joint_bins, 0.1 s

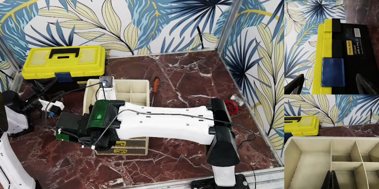R joints 76 110 106 -75 65 77, 243 37 276, 89 -14 -43, -14 -99 1, 2. L joints 17 120 47 74 65 90, 450 280 133, 66 -75 -1, -1 0 -100, 87. Camera -120 -7 774, 60 -8 -80, -13 -99 0

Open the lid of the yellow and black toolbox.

128 129 133 123 128 128 0 128 128 128 128 128 128 237
